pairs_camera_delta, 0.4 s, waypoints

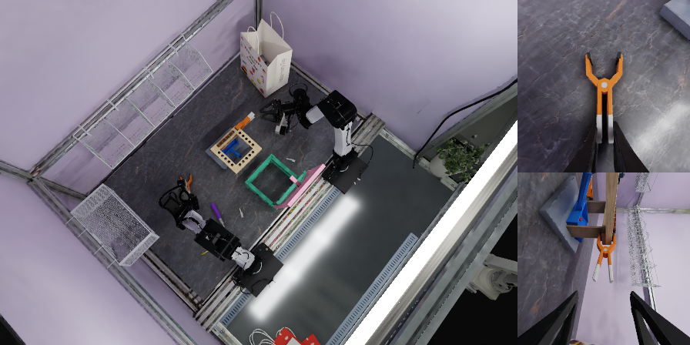R 17 -265 1503, -98 18 3, -7 -24 -97, 66. L -319 106 1507, -10 -38 92, 98 -17 4, 17. Camera 1498, 0 -27 -96

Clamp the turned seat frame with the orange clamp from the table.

R: position x=+0 y=+0 z=+0 rotation rx=-0.1 ry=+0.1 rz=+0.0 grip=+1 | L: position x=+7 y=-31 z=-51 rotation rx=+11.7 ry=-12.0 rz=+16.5 grip=-17
